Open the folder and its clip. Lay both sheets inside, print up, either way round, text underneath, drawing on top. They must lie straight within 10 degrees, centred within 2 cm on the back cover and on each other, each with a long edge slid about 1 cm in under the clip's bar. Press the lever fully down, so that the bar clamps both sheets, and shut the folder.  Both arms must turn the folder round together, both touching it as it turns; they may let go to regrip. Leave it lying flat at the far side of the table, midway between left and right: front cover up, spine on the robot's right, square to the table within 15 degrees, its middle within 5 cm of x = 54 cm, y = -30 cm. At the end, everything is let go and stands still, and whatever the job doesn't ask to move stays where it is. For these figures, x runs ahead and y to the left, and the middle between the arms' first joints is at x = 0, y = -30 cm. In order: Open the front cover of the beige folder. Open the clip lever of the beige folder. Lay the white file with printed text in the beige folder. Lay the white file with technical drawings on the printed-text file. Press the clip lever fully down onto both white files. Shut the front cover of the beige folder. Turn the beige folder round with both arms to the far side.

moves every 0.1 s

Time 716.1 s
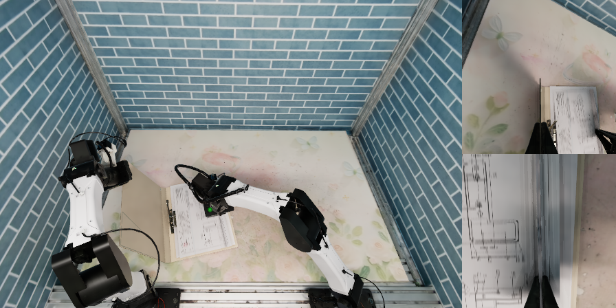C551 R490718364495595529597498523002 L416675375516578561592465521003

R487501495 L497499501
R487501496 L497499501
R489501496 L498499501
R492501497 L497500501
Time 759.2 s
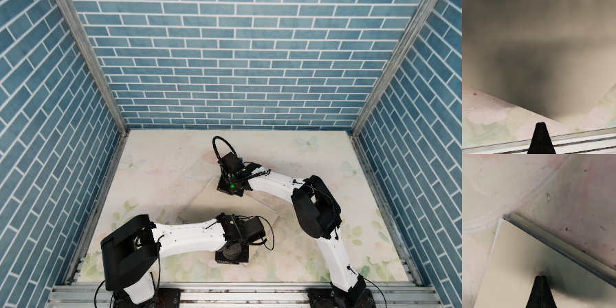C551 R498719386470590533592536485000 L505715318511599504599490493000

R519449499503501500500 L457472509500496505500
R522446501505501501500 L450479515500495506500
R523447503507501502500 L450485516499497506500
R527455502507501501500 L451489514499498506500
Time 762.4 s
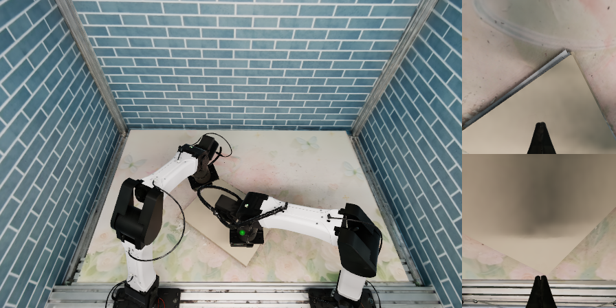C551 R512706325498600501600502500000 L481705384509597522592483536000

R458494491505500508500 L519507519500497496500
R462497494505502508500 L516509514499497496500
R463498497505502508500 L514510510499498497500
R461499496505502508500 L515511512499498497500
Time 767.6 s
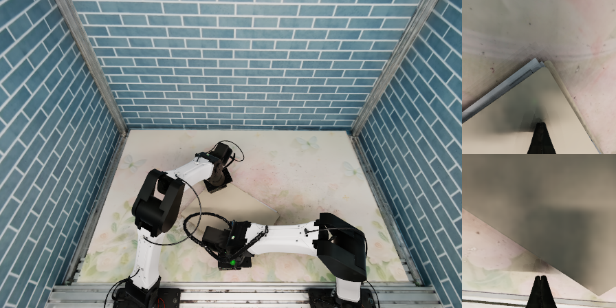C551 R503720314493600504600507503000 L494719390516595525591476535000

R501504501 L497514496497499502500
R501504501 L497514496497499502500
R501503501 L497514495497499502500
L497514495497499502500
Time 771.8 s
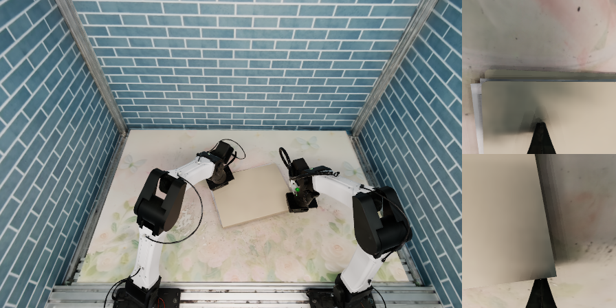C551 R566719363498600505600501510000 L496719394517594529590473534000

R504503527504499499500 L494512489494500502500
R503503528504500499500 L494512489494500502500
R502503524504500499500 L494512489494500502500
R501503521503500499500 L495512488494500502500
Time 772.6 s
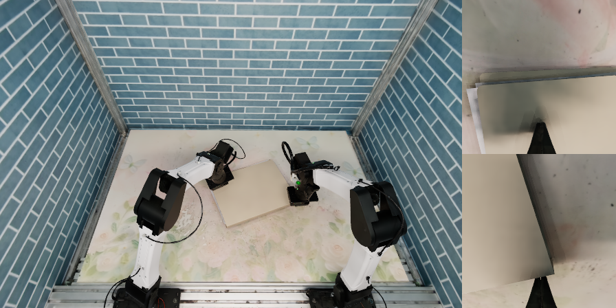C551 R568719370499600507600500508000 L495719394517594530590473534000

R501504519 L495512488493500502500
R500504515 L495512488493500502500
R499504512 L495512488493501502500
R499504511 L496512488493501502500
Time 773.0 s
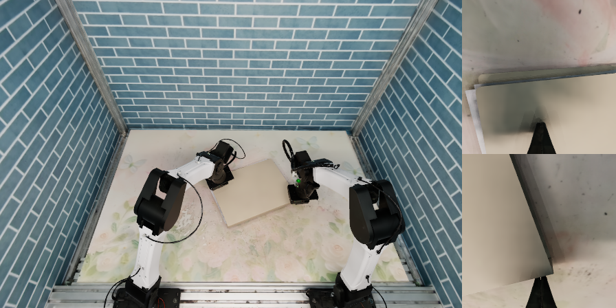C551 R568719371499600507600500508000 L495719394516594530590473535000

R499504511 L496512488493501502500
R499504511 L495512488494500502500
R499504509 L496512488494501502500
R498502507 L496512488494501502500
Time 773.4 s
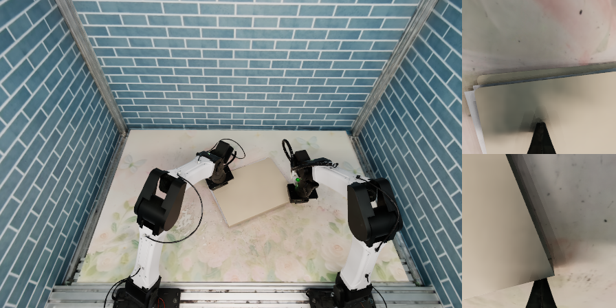C551 R568720373499600507600500508000 L495719394516594529590474535000

R498501505 L496512488494501501500
R498500505 L496512488494501501500
R498500503 L496512488494501501500
R498499503 L496512488494501502500
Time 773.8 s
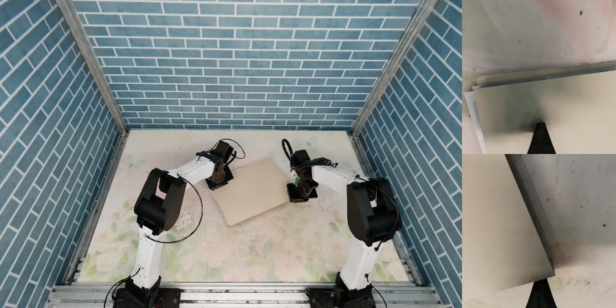C551 R568720374500600508600500508000 L495719394516594530590474535000

R499500501 L496512488494501502500
L496512488494501502500
L497512487494501501500
L497512487494501501500
L497512487494501501500
R498500499 L497511487494501501500
R497500497 L497511487494501502500
R497500498500499500500 L497510487494501502500
R497500498 L497510487494501501500
R499500504 L498510488494501501500
R500500510500501500500 L499509487494501501500
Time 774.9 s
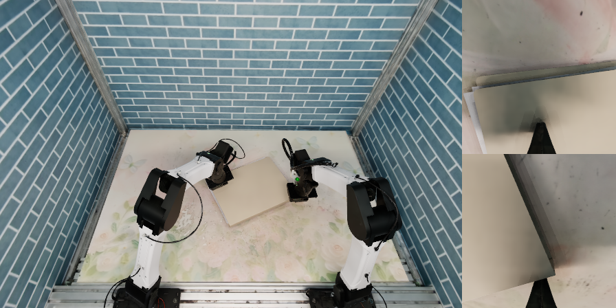C551 R568720375500600509600500508000 L495719395516594530590474535000

R502499519501502500500 L500509488494501501500
R504499524500503500500 L501509488494501501500
R505499527500503500500 L503509488494501501500
R507500528499503500500 L505510489494501501500
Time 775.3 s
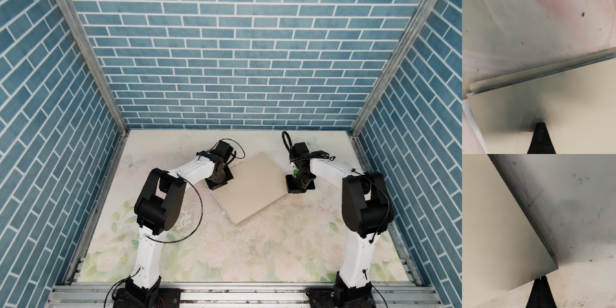C551 R568720386499599513600500505000 L494719395515594529590475535000

R506500526498503500500 L506509489494501501500
R505500524497502500500 L507509490494501500500
R503501523496502499500 L508509489494501500500
R502501522495501499500 L509509489495502500500
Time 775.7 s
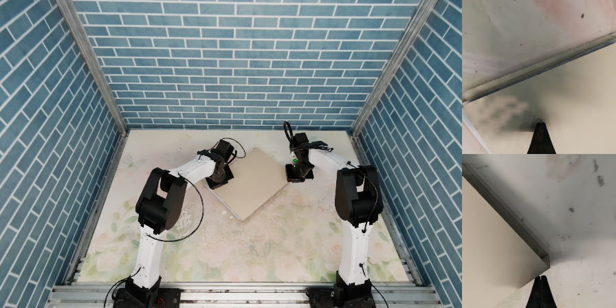C551 R569719399499599517600500503000 L495719395514595529590476536000

R500502521496500499500 L510509490495502500500
R500502519496500500500 L511509490495502500500
R498502517500500500500 L511509491495502500500
R497502518503500501500 L512509491495502499500
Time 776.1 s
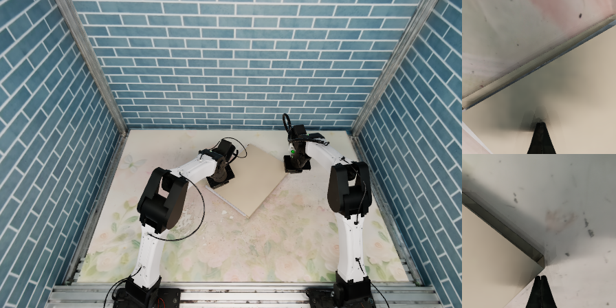C551 R569719409499598520600500502000 L495719395513595528590477536000

R494502519507499501500 L512509491495502499500
R493500526511499501500 L513509492496502499500
R490500531513498502500 L513509493496502499500
R488499533514498502500 L513509493496502499500
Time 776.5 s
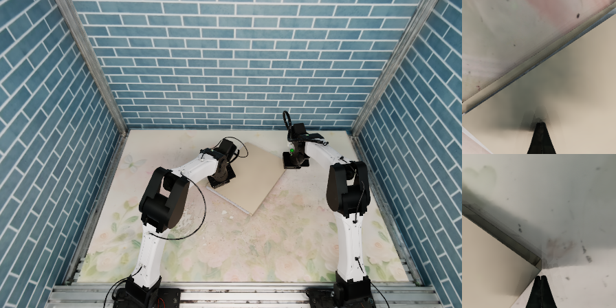C551 R569720417498595530600501502000 L496719396513595528590478536000

R485499534515497502500 L513509494496502498500
R482497534515497502500 L513509494496502498500
R478496534516496502500 L514509494496502498500
R475496534516496503500 L514509494496502498500
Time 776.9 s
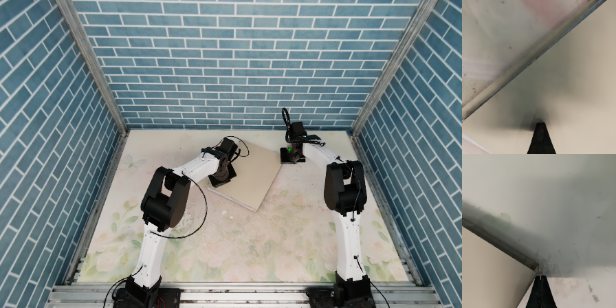C551 R566720427497590543600502504000 L497719397512595528590478536000

R473496533516496503500 L514509494496502498500
R471495533516496503500 L514509495496502498500
R469494532516495503500 L514509495496502498500
R468493531516495503500 L514509495497502498500
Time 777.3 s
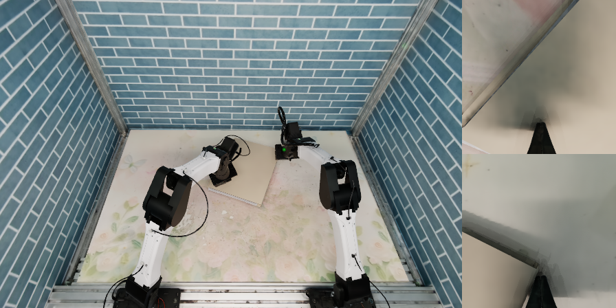C551 R561721437494583556600503506000 L497719398512596527591479537000

R467493528515494504500 L515509495497502497500
R469492525513495504500 L514509496497502497500
R473492518510495503500 L514509496497502497500
R475492515509496503500 L514509495497503497500
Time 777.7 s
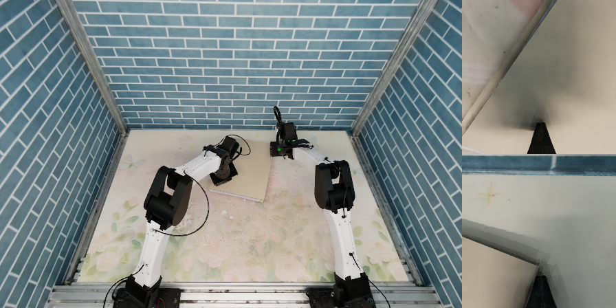C551 R556720444491576565600504509000 L498719398511596527590479537000

R476493511507496503500 L514509495497503497500
R476494510507496503500 L514509495497502497500
R479495507505497502500 L514509495497502497500
R480495506504497502500 L514509495497502497500
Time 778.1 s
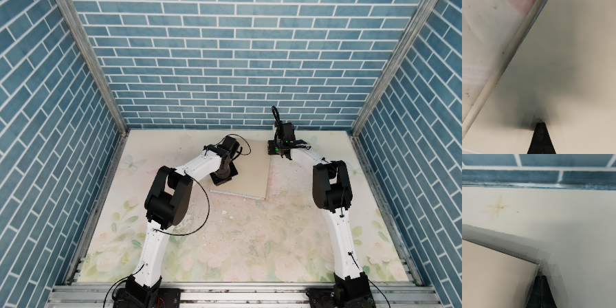C551 R554720447490572569599504510000 L498719399511596526591479537000

R479496505504497503500 L514509496498503497500
R479496505504497503500 L514509496498503497500
R478496505504497503500 L514509496498503497500
R479497504504497503500 L514509496498502497500
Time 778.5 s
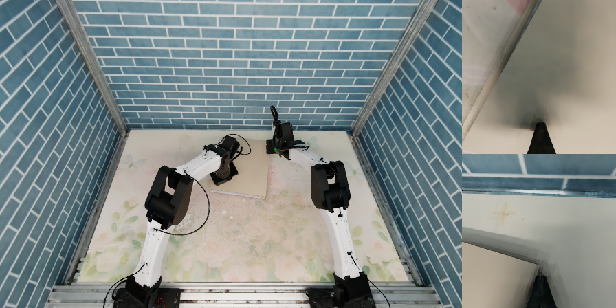C551 R552720449489570571599505511000 L498719399511596526591479537000

R481497502503497503500 L514509496498502497500
R483497500502498502500 L513509496498502497500
R484497499501498502500 L513509495498503497500
R484498498501498502500 L513509495498503497500
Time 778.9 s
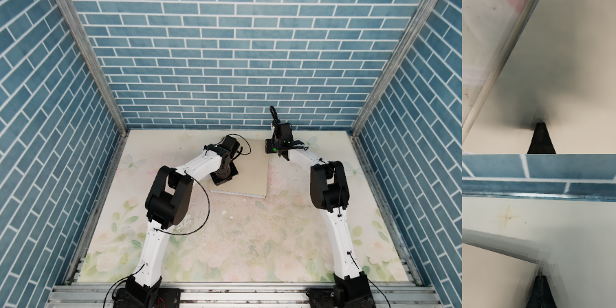C551 R551720450488568572599505511000 L498719399511596526591479537000

R485498498501498502500 L513509495498503497500
R485498498501498502500 L513509495498502497500
R488499498 L513509495498502497500
R492499498 L513509495498502497500
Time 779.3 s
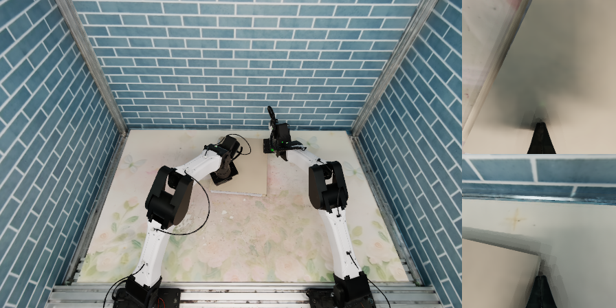C551 R548719450487567573599505513000 L498719399511596526591480537000

R496501498 L514509495498503497500
R498501498 L514509495498503496500
R499501498 L514509496498503496500
R499501498 L514509496498502496500
R499502498 L514509496498502496500
R499501498 L514509496498502496500
R499501498 L514509496498503496500
R499501498 L514509496498503496500
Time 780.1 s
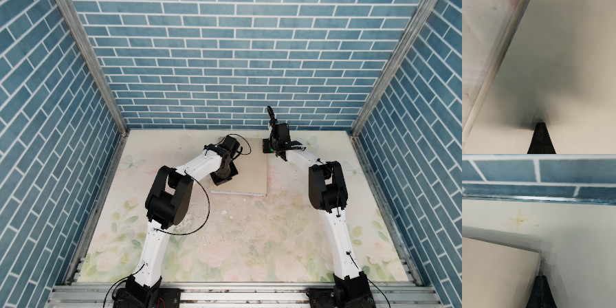C551 R548719450486567573599506513000 L498719399511596526591480537000

R500501498 L514509496498503496500
R500501498 L514509496498502496500
R500501499 L514509496498502496500
R500501499 L514509496498502496500
R501501499 L514509496498503496500
R501501499 L514509496498503496500
R501501499 L514509496498503497500
L514509496498502496500
L514509496498502496500
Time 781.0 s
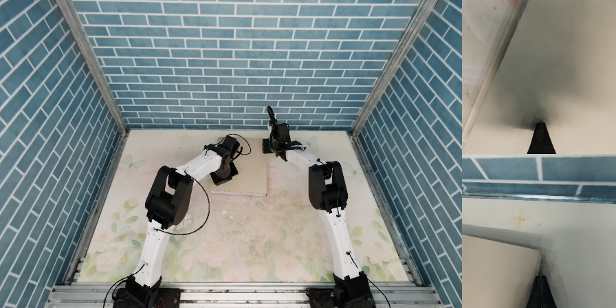C551 R547719450485567572599507514000 L498719399511596526591480537000

L514509496498502496500
L514509496498503496500
R506496498 L510504497498503496500
R509493497 L506499499498503496500
R513483494 L504490499498502496500
R516469493 L502480499498502496500
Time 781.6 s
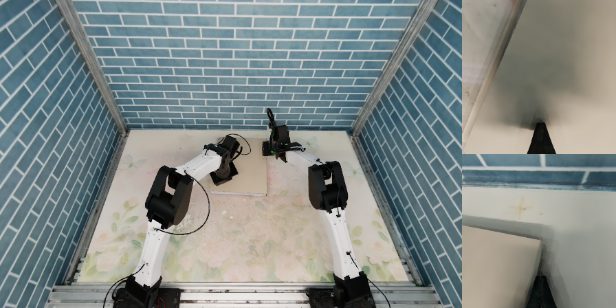C551 R547722447483570569598508515000 L498719398511596524591480537000

R519450494503502499500 L501467499499502497500
R522436495505503499500 L502452501502502497500
R522442501506504498500 L505453508505502495500
R522456503506504498500 L508457515509501494500
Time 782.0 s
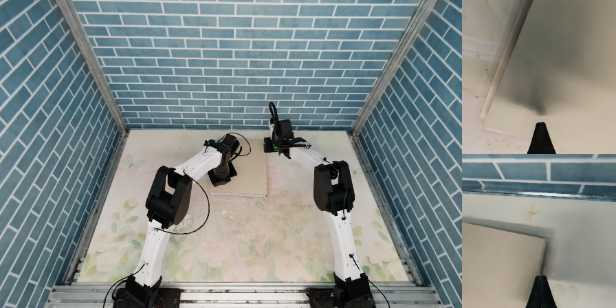C551 R546710444481569569598510517000 L496717392508599514592487538000

R522474505504505497500 L509463517510501493500
R522485505503505497500 L510465519511501493500
R522485506503505497500 L511465521512501492500
R522483507504505497500 L512465523513501492500
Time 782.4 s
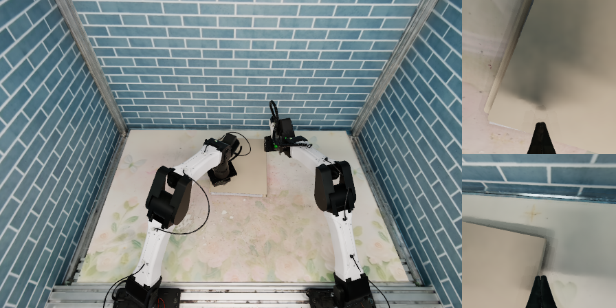C551 R547710443481570569598509518000 L496715392508599513592487537000

R517484506504504498500 L510468521512501493500
R515484506504504498500 L508473517511500494500
R511486504504503499500 L505478512508500495500
R505491502502502499500 L503485507505500497500
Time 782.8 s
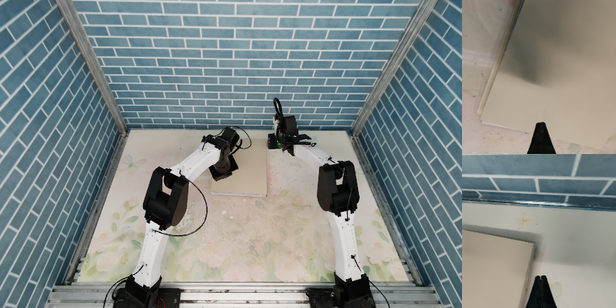C551 R551705445484568571599507515000 L499708397514597522591479535000

L501495503
R498502501 L500502500
R498503501 L500504499
R498503501 L500504499
R498503501 L500504499
R499503501 L500504499
R499503501 L499504499
R500503501 L499504499
R499503501 L500504499
R499503501 L500504499
R499502501 L500503499
R500503501 L499503499
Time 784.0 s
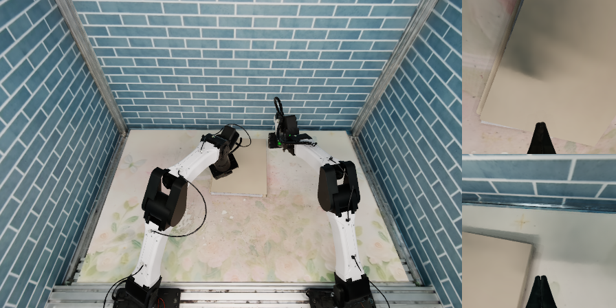C551 R552704445485568572599507514000 L499707397515596523591478535000

R500503501 L499503499
R500504500 L500503499
R499504500 L500503499
R507498489498500500540 L488497491500502502540
R514492478495501499540 L477491484501504503540
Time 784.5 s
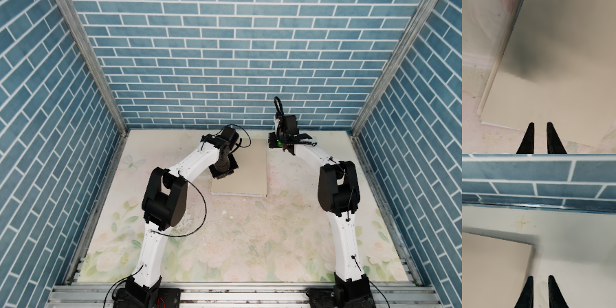C551 R552705444486569571599507514026 L498709396514597521592479534027

R519486468493502498540 L467483477503506504540
R516477473495502499540 L475474487506505502540
R518465473497502499540 L476467490508506501540
R520465469496502499528 L474470488508507502527
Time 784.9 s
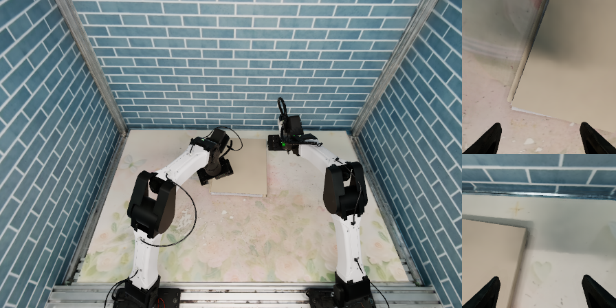C551 R556702437487572568599506512085 L489704390513597522594481529085

R524472460493503498511 L466476479506507505511
R519481467493502498500 L473480486505505504500
R520481466493502498500 L474477487506506504500
R521482463492503497500 L472478485506507505500
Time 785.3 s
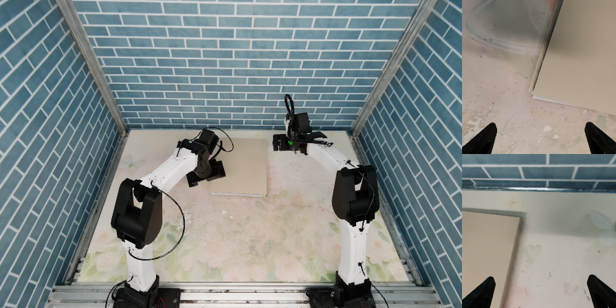C551 R561696430490576565599505510091 L481699385512596524596482523092

R525482456490503497500 L464478477505507506500
R520482465493503498500 L472480484505505505500
R520480465493503498500 L471479484505506505500
R521483461491503497500 L470481481504507506500
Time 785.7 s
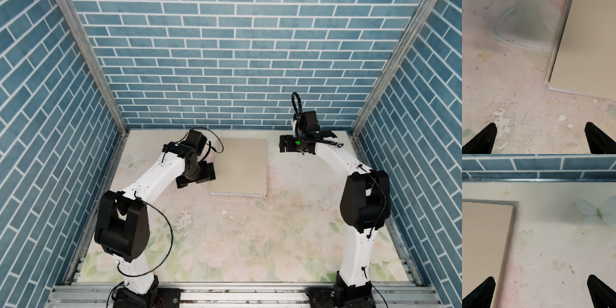C551 R566690422492579561600505507091 L473693380511595528597484517092

R525484454489503496500 L463482475503508507500
R521487462491502497500 L471484481503506506500
R521485461491502497500 L472483480503506506500
R522486459490502497500 L471484478503507506500
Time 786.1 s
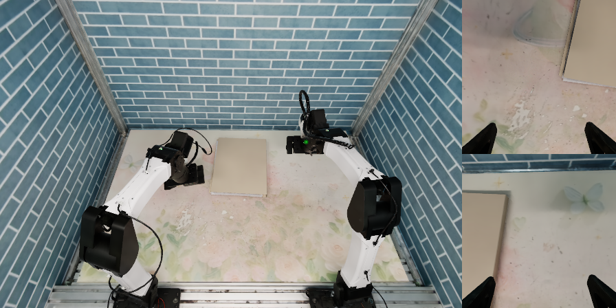C551 R571685415495582556600504504091 L464688375510595531599487510092

R523487454489502496500 L467484474502507506500
R520488460491502497500 L472485479502506505500
R517489462492501497500 L478487482502506505500
R515493466491501497500 L482492483501506504500
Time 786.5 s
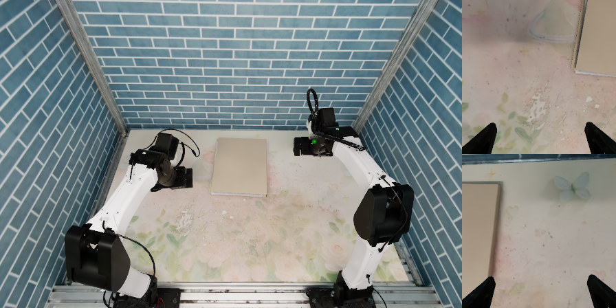C551 R576680407497585552600503501091 L455684370508594534599490505092

R514496467491500497500 L482494483500505504500
R514495469492500497500 L484492485500504503500
R512493472494500497500 L488492487501504502500
R510492475495500498500 L491494488500504502500
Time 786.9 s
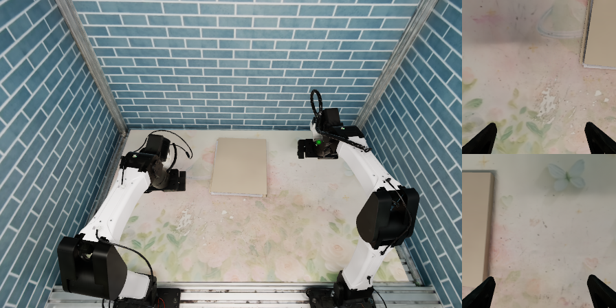C551 R579679402499588548600501500091 L450682367506594534600493502092

R509493476495500498500 L492495489500503501500
R509495477495500498500 L493496489500503501500
R509494478495500498500 L493496490
R508493478496500498500 L493495490501503501500
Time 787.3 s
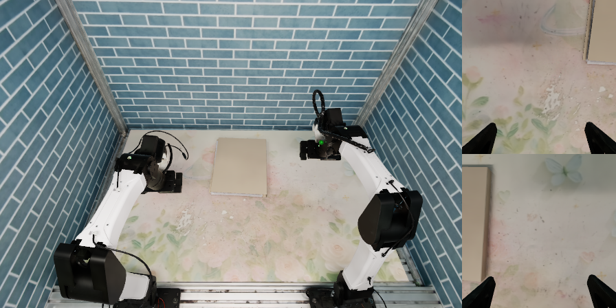C551 R580679400500589546600501499091 L448680365505594534600494500092

R507493481497500498500 L495496492
R506493483497500498500 L498498493
R505495485497500498500 L500499494
R505496486 L500500495
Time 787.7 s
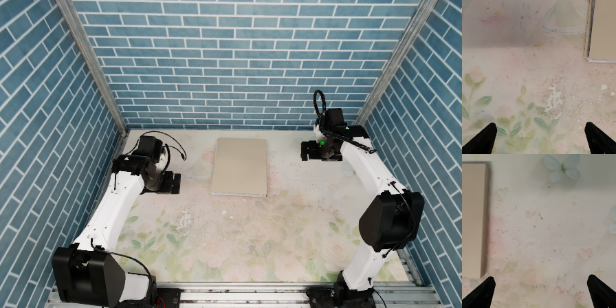C551 R581678398500589545600500499091 L447680364505594535600495498092

R504495487 L500499496
R504495488 L500499496
R504495489 L500499496
R503496492 L500499497
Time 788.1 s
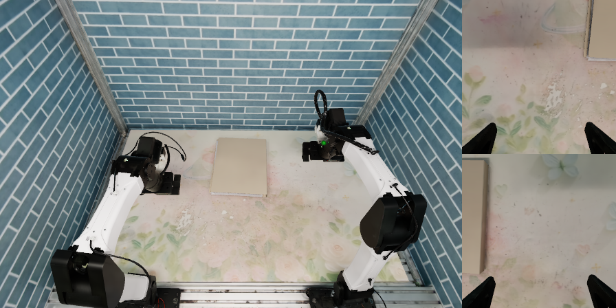C551 R581677396501590544600499499091 L447680363506594535600495498092

R502500495
R500504498
R500505499
R499505499
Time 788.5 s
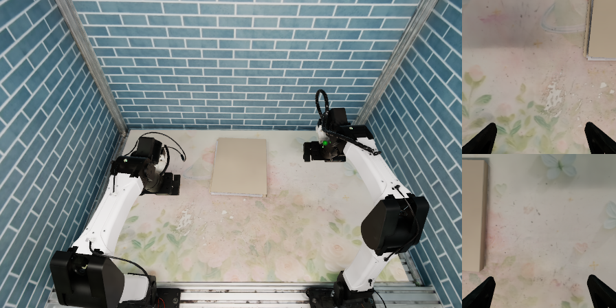C551 R582676395501590544600499499091 L447679363506594535600495498092

R499505500
R499504500
R499502501
R499502501
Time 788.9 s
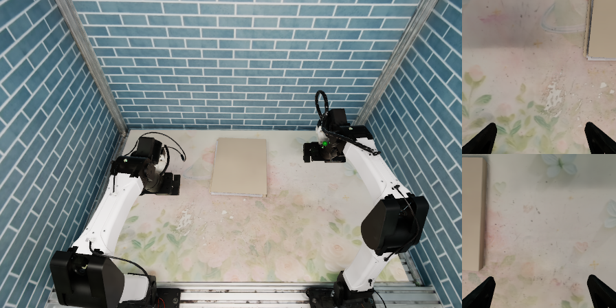C551 R582677395501590543600499499091 L447679363506594535600495498092

R499502501
hold
hold
hold
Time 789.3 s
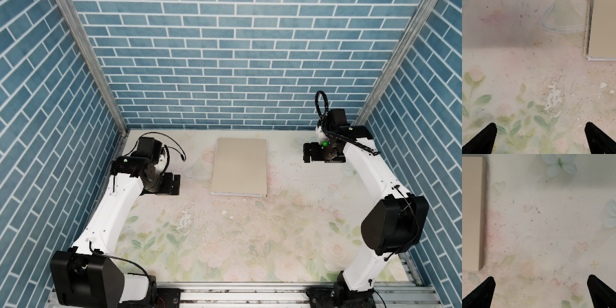C551 R582677395501590543600499499091 L447679363506594535600495498092

hold
hold
hold
hold
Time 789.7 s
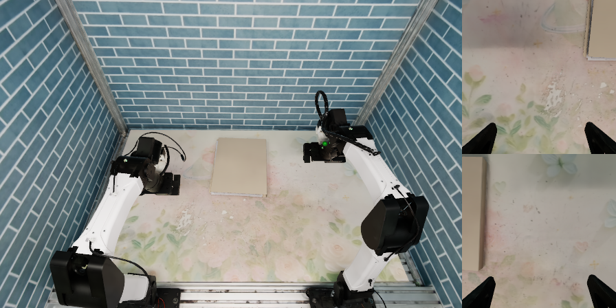C551 R582677395501590543600499499091 L447679363506594535600495498092

hold
hold
hold
hold
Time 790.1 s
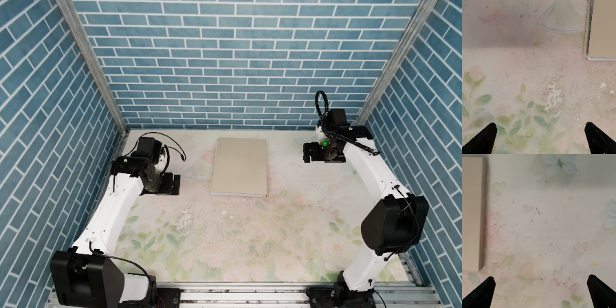C551 R582677395501590543600499499091 L447679363506594535600495498092

done
